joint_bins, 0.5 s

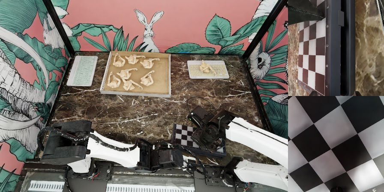R joints 44 68 40 -62 1 86, 120 -188 70, 0 0 -100, -68 -73 0, 0. L joints -86 92 44 0 -27 33, 90 -77 80, 46 -57 -68, -77 11 -62, 40. Camera -119 46 831, 54 3 -84, 5 -100 -1

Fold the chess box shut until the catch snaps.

128 131 121 138 128 127 0 128 128 128 128 128 128 113
